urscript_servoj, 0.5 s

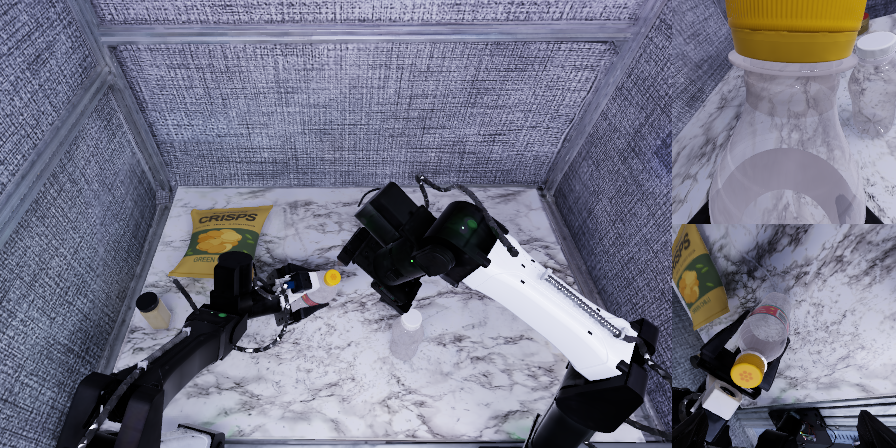R joints 54 99 116 -77 0 86, 240 14 294, 31 39 -87, -47 -73 -50, 92. L joints -14 74 34 12 48 46, 295 104 164, 38 -86 -33, -89 -26 -37, 63. Camera -129 61 878, 64 0 -77, 0 -100 -1
servoj([0.9366, 1.7344, 2.0175, -1.3409, 0.0036, 1.4999]) # right
rq_move(1) # right
servoj([-0.2389, 1.2986, 0.5881, 0.2049, 0.8372, 0.8035]) # left
rq_move(80) # left

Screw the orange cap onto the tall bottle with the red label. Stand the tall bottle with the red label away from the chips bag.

servoj([0.8995, 1.3922, 1.4846, -1.0464, 0.0060, 1.0183]) # right
servoj([-0.2196, 1.2946, 0.5686, 0.2215, 0.8958, 0.7751]) # left
rq_move(88) # left
